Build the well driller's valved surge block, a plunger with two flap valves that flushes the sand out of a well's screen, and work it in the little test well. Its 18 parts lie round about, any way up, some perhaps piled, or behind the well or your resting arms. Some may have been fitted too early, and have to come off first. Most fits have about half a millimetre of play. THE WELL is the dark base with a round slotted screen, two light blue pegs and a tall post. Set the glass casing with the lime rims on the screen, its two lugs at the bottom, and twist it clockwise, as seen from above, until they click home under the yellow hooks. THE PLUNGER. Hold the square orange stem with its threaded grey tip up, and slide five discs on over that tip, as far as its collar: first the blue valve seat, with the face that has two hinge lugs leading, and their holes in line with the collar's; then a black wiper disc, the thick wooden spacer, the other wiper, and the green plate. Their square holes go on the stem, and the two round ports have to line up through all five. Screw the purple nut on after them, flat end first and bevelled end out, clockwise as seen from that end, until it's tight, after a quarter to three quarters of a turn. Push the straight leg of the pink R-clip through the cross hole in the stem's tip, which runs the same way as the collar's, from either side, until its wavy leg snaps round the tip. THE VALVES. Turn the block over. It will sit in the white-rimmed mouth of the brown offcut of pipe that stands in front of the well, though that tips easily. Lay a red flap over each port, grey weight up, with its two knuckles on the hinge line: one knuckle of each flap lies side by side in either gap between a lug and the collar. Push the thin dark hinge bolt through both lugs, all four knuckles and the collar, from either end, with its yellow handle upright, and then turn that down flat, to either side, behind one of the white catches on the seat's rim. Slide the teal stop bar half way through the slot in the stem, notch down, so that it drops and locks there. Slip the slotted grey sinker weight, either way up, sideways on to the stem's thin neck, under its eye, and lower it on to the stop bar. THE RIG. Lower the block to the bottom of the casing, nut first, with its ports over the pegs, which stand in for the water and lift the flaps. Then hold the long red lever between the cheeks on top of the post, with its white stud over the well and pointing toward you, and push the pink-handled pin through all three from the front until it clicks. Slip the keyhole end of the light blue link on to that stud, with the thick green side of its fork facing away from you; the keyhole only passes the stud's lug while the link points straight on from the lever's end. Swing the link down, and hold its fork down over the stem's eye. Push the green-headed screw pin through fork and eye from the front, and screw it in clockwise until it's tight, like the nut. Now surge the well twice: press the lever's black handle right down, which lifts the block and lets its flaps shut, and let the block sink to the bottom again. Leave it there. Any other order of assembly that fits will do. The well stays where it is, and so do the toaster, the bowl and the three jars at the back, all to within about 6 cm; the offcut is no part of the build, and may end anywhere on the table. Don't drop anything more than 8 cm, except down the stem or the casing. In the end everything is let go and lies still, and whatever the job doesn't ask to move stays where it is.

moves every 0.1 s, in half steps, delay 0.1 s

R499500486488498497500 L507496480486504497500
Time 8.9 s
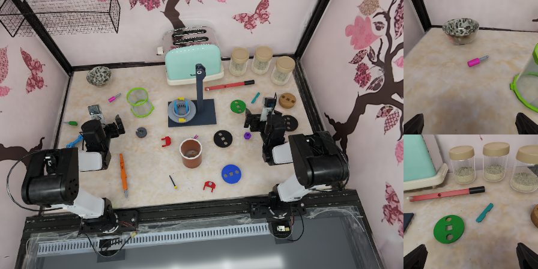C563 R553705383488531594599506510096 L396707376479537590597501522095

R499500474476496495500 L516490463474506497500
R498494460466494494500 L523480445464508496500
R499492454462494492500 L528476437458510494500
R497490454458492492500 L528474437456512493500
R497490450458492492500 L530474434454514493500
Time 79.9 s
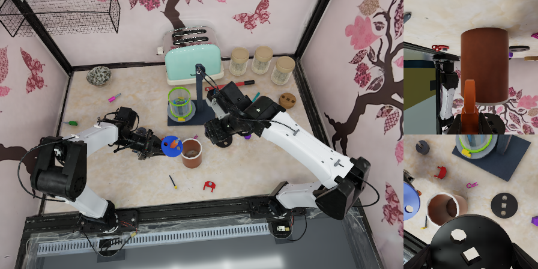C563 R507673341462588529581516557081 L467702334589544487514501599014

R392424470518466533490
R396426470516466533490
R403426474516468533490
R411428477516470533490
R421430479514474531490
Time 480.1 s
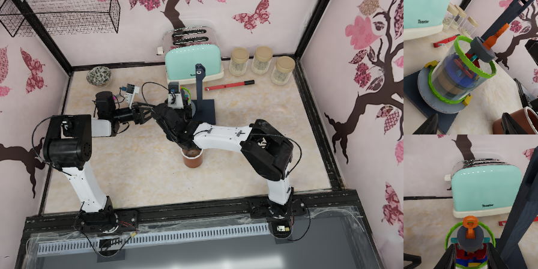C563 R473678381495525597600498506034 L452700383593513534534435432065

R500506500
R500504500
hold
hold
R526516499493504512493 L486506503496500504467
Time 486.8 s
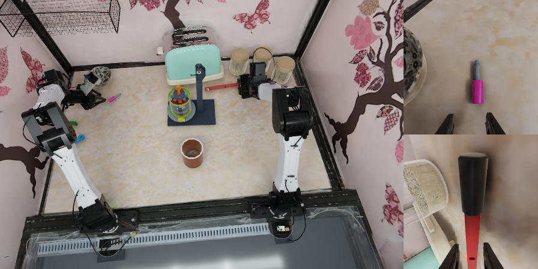C563 R539721430472569566515572432028 L383719411554568549567500426032

R491512516 L530540506
R493506512 L524534503
R495506512 L522530501
R493504512 L520530501
R493502514 L520528499
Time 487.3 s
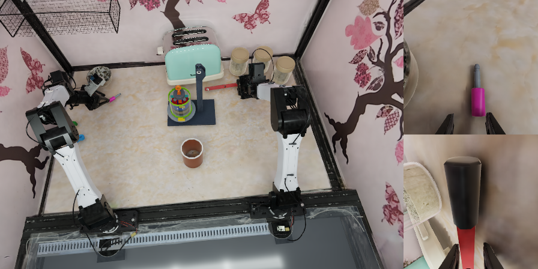C563 R539724431472569566515571431028 L386722413554568549567500426032

R493506512 L522530499494500498500
R491512512 L524530499494500498500
R492512508 L522528497494500498500
R492512504 L520526497494500498500
R494512498 L516524495494500498500
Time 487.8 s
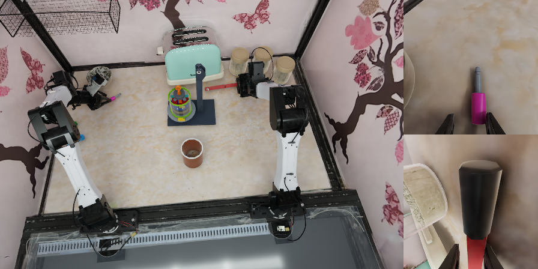C563 R539724434471568568515573433028 L387724414554568550567501426032

R494512496 L514524493492500498500
R494512496 L514524493492500498500
R494512496 L516524493492500498500
R494512496 L514522493494500498500
R494512496496500500473 L510514493496500498468
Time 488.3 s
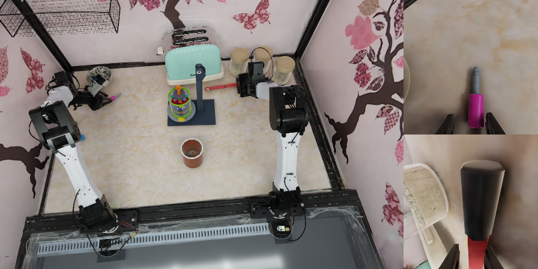C563 R538724435471567568515573434028 L389727414555569548567498426032

R494510494496500502473 L502502498500500500468
R496506494496500502485 L502500496498500500485
R498506494496500500485 L502500496498500500485
R500506494496500500485 L502500496498500500485
R500506494 L502500496
R498504494 L500500496
R500504496 L502500496
R500504496 L502500496
R500506496 L500500496
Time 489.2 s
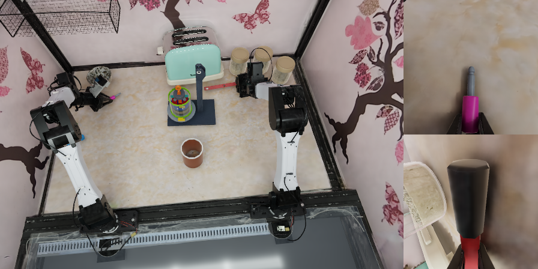C563 R538724434471568568515573433016 L389727414555568548567499426015

R500506496 L500500496
R500504496 L500500496
R500504496
R500504496
R500504496
R500504496
R500504496
R500504496
R501484490 L500476498
R503462482 L502454498
R497432478502502498490 L517426489498496496490
R491402475508502498490 L533398488502492494490
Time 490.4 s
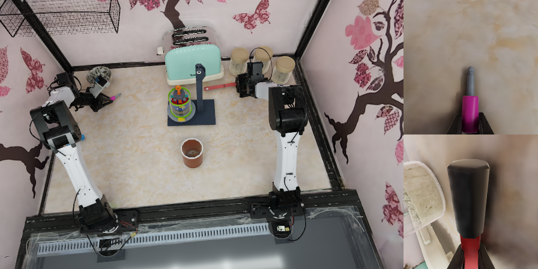C563 R538724432471570565515570431016 L390727411556570545567494426015

R475362489526504495490 L559374487509484488490
R463320512546506495490 L579356492519478487490
R472328530550506497490 L555378511523482489490
R490354539546506501490 L522408533526488495490
R496364536546508503490 L516422535524486493490
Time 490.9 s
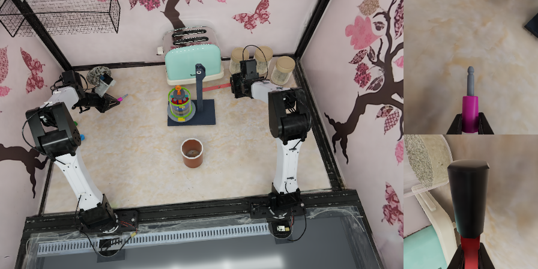C563 R530714426473570566519571432016 L404714403557569545572486432015

R492360528546510501490 L525430511517482489490
R481336523552510501490 L548414495513480485490
R480336531552508505490 L537404514521486491490
R488352535548506507490 L518410533526492495490
R506380536542506506490 L496430542526494499490
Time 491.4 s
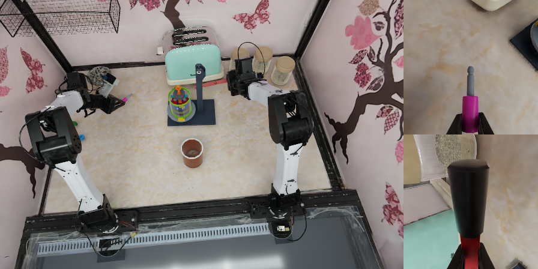C563 R526705425476565572520576438016 L411709399557567548577479440015

R501372526542508506490 L509436523518490495490
R489348517548508507490 L532424506517484491490
R493348520548508509490 L530422506518488493490
R493354524548504509490 L521418523524492495490
R489346521550506509490 L522412527524490493490
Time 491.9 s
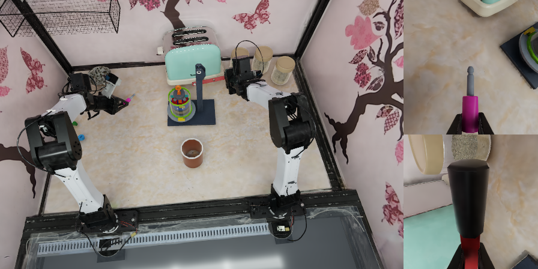C563 R524699424477561576520580443016 L416706395556567549579474445015

R497368520544506509490 L513430525520490495490
R487350509548506509490 L532422508519486491490
R491354514545506511490 L525422517522490493490
R490336507551508513490 L537414510521488491490
R495348512547508513490 L521420523522490493490
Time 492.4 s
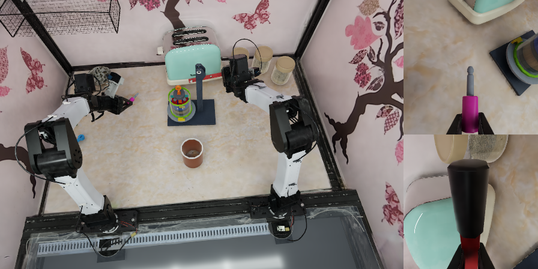C563 R521692423478555580520583448016 L422702392555565552582470451015

R492340506549508513490 L531416512521486491490
R495354510545506513490 L521424517520488493490
R492342500549508515490 L536418508519486491490
R498356502545508515490 L525422519522488493490
R494340494549508515490 L535416510521484489490
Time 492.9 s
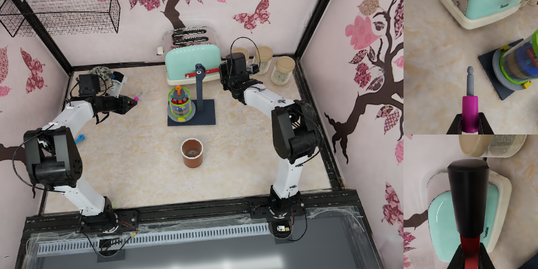C563 R517683420478547585518588456016 L429697388554565554584465458015

R500350500547508515490 L523424519523488491490
R496338492549508517490 L533416512521484489490
R502352498545508517490 L523422519523488491490
R499342486549508519490 L535414510521484489490
R504356492545508519490 L525420517523488491490
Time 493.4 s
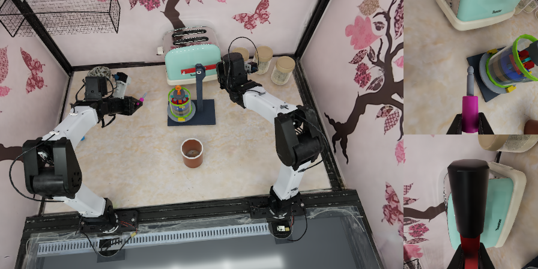C563 R514675417478541589516591462016 L435694385552564556585461465015

R501342482549508521490 L535414510521486487490
R505352490545508519490 L523422517523488489490
R503340478549510521490 L535416510519484487490
R507354484545508521490 L525422517521488489490
R507358480549510523490 L540410508521484485490
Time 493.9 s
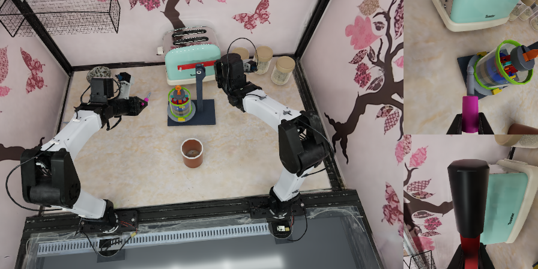C563 R512667414479533592513594470016 L442689381550563559586458472015

R511360479551510527490 L548404503521480483490
R511362475553510527490 L556398497519476481490
R510354471554510529490 L568392498521474479490
R513354479550510529490 L541408510519476481490
R515352477552510529490 L539412514519474479490
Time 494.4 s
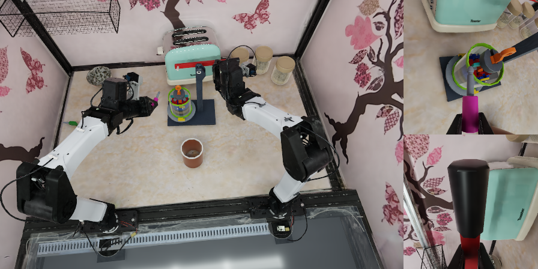C563 R510663409479523595509597478016 L454682375549561562586453479015

R517354475552510531490 L543410514517472479490
R511380453550508531490 L563400514519472475490
R506402436546504531490 L581390513522474471490
R502418424544502533490 L581382521522472469490
R509408446542504530490 L552390529522474473490
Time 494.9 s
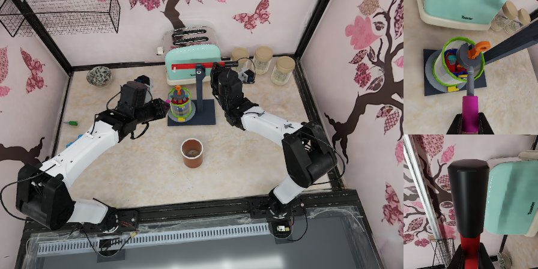C563 R509661402480512597502599488016 L466679371545561565585448491015

R512402465537504526490 L554400535520474471490
R511404477531502522490 L562418536516474473490
R511404481529500520490 L580424535514474473490
R509406480529498520490 L568426530513480475490
R509404480529498520490 L556424529514482473490
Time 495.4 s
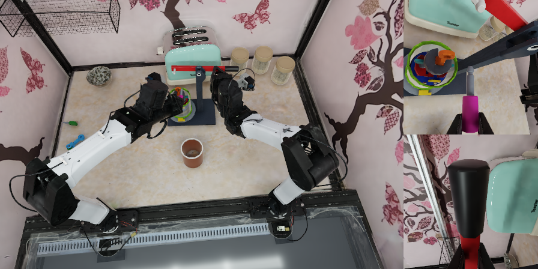C563 R509661399482506598498600493016 L480672371542557571581441500015

R509408482527498518490 L544426531513484475490
R505414488525498517490 L548428529513488475490
R501426490523498515490 L543432524513492479490
R498436492521498513490 L539436522513492479490
R496450494517496511490 L535434524513492481490
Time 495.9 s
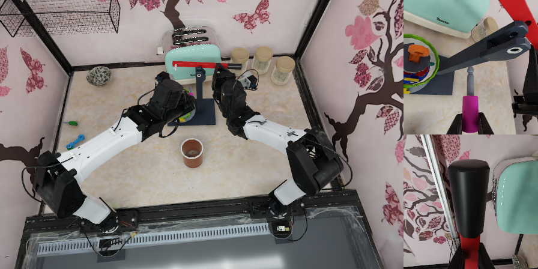C563 R511655397483500599494600499016 L487670371541555572577436505015

R494464496512496507490 L535434524513494481490
R502490504 L535436522513494481490
R505512510 L531438522515496481490
R505518512494504496490 L531438522515496481490
R505518510494504496490 L533438522515496481490
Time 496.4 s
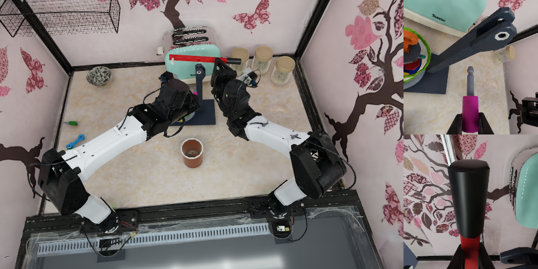C563 R509647395480490598488599507016 L491669371541555573575434508015

R501518510496504496490 L531434524515496481490
R502518508496502496490 L527434524515496483490
R502516508496502496490 L519436525515496485490
R504506504 L517440523515496485490
R504502502 L515442523515498487490
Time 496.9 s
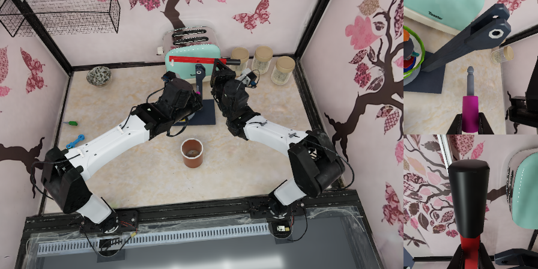C563 R509649396480492598490599506016 L493668372541555573573432509015

L515444521515498487490
L515448519515498487490
L509462515513498489490
L507476510508500492490
L504488506504500496490
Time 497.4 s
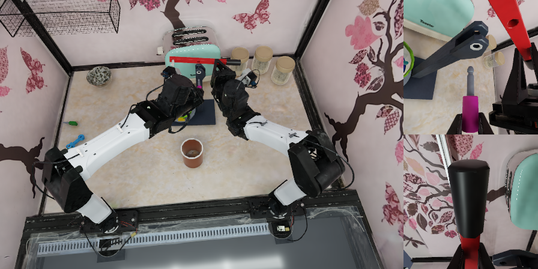C563 R509649396480493598490599506016 L495663374543549576570429506015

L502494502
hold
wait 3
R500506502
R500512502
R500518504
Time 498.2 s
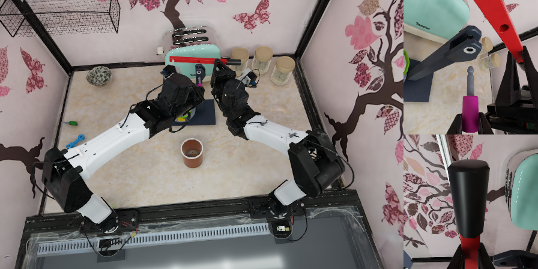C563 R509649396480493598490599505016 L496661375544547577569428505015

R500520504
R500516502
R502516500
R502520498502498502490
R502524498
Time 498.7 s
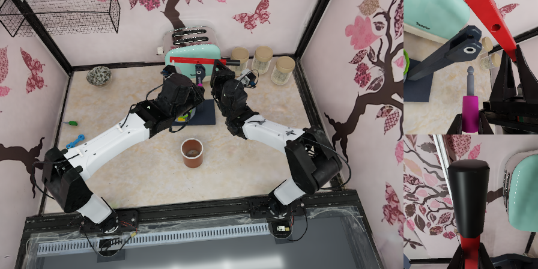C563 R509651397481493598490599506016 L496661375544547577569428505015

R502526496
R498522496
R498516494
R498514494
R498516494
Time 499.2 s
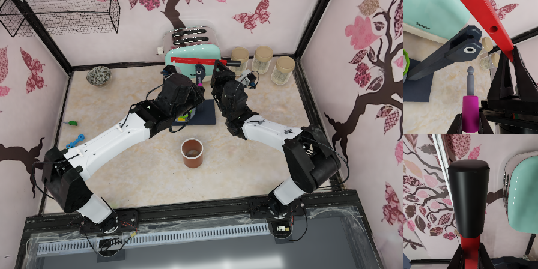C563 R510652398482492598490599506016 L496661375544547577569428505015

R498516494
R498514496
R498508498
hold
hold
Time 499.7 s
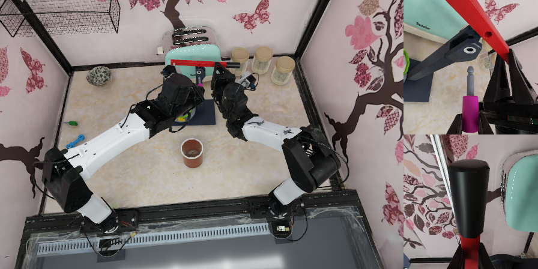C563 R510654397480492598490599506016 L496661375544547577569428505015

hold
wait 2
R500506500
R500510498
R500512498
R500512500
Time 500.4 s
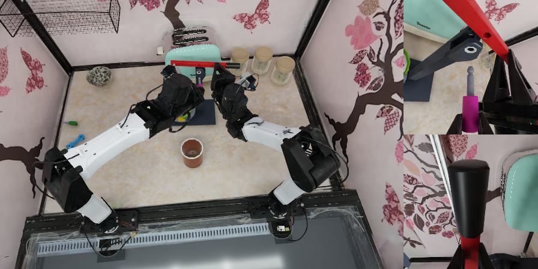C563 R510655397480492598490599506016 L496661374544547577569428505015

R500510500
R500512500
R500514500
R500514500
R500506500
